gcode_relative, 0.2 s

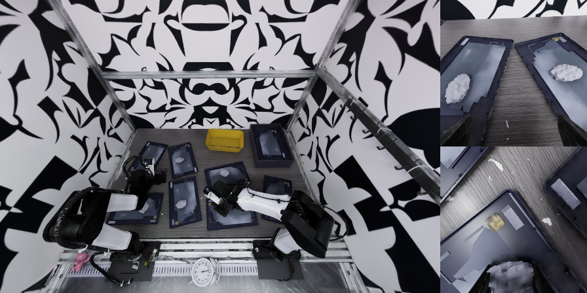R 183 -62 18, 13 26 -96, 85 -52 -2, 43. L 374 295 52, 88 -3 -47, -4 -100 -2, 94. Camera -49 -55 801, 62 -1 -78, -1 -100 1

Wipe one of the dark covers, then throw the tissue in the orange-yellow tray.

T1 G91 G1 X-11.4 Y-26.7 Z0.2 A-0.1 B0.1 C0.0 S0.0
